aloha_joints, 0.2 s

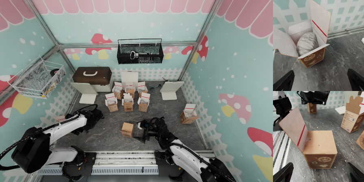R joints 29 52 6 21 -45 -17, 154 -79 103, 19 93 -32, 98 -21 -2, 92. L joints -26 81 42 -66 -59 -109, 206 368 106, 22 84 -49, 97 -25 0, 93. Camera -55 -76 795, 63 0 -77, 0 -100 0
[-0.446, 1.416, 0.725, -1.152, -1.021, -1.895, 1.00, 0.511, 0.916, 0.113, 0.364, -0.778, -0.298, 0.99]

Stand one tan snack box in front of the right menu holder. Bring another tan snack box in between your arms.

[-0.392, 1.459, 0.745, -1.164, -1.040, -1.904, 1.00, 0.511, 0.916, 0.113, 0.364, -0.779, -0.298, 1.00]
